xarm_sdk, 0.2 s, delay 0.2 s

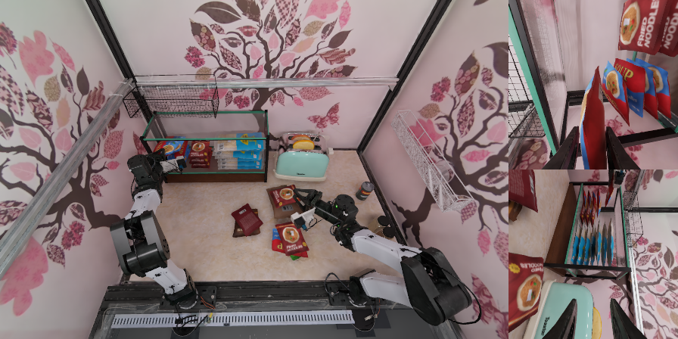R 311 -106 203, 65 75 -9, 5 8 100, 37. L 492 445 257, 98 2 -18, -18 0 -98, 28. Camera -123 61 883, 64 0 -77, -2 -100 -1
right.set_servo_cartesian([310.7, -105.6, 203.1, 95.1, 0.8, 139.0])
right.set_gripper_position(345)
left.set_servo_cartesian([492.1, 445.2, 256.7, -100.4, -0.1, -89.1])
left.set_gripper_position(262)

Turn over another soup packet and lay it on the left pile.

right.set_servo_cartesian([310.7, -105.5, 203.0, 95.2, 0.7, 139.0])
right.set_gripper_position(347)
left.set_servo_cartesian([541.7, 448.1, 247.8, -97.4, 0.7, -87.9])
left.set_gripper_position(237)
